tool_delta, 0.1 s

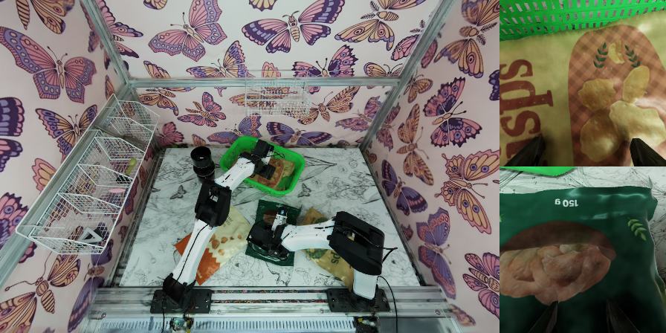R 117 863 369, 19 73 66, 96 -1 -28, 42. L 68 830 661, 28 84 47, 85 2 -53, 73. Camera 883, 0 77 64, 100 0 0

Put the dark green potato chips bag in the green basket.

R500500499500500500498 L496501504498499501499
